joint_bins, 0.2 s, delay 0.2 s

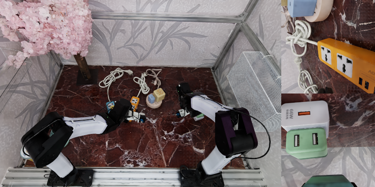R joints 13 98 58 -36 46 -101, 348 -349 99, 32 -66 -68, 93 34 10, 41. L joints -43 95 44 12 -17 77, 342 44 95, 73 -31 -61, -56 23 -80, 0. Camera -94 1 854, 57 -2 -82, 0 -100 2

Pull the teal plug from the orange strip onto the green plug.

128 128 128 128 127 128 76 128 128 128 128 128 128 0
